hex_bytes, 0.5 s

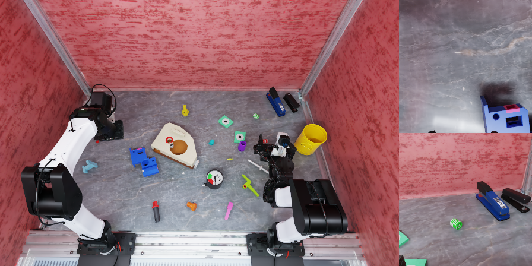R 289 780 448, 11 8 99, 99 4 -12, 95. L -343 777 467, -6 95 31, 99 1 16, 42. Camera 924, -1 85 52, 100 1 0

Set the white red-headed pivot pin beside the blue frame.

8008008008008008000118DF5818D785C75067CB15
